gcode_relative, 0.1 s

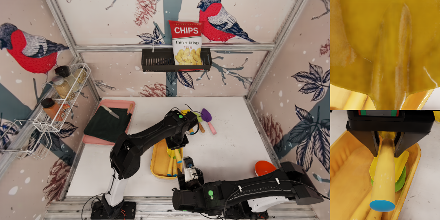R 135 -22 163, 85 23 -47, 27 -96 2, 45. L 259 11 127, 4 3 -100, 27 -96 -1, 19. Camera -130 61 874, 65 0 -76, 0 -100 -1

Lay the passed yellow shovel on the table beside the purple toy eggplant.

T1 G91 G1 X11.4 Y4.1 Z-7.3 A0.0 B0.0 C-0.8 S46.1
T2 G91 G1 X0.0 Y0.0 Z0.0 A0.0 B0.0 C0.0 S0.0
